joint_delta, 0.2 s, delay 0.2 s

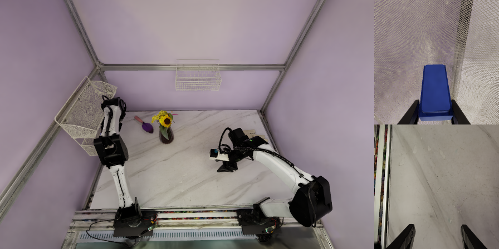R joints 23 78 61 -59 -30 -60, 211 -115 152, -2 54 -84, 100 -3 -4, 55. L joints 12 130 129 -86 -41 14, 409 510 180, -10 65 -75, -2 -76 -65, 35. Camera -127 59 890, 64 -2 -77, -2 -100 1

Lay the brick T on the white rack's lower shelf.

R500500500500500500501 L500498497500504500507
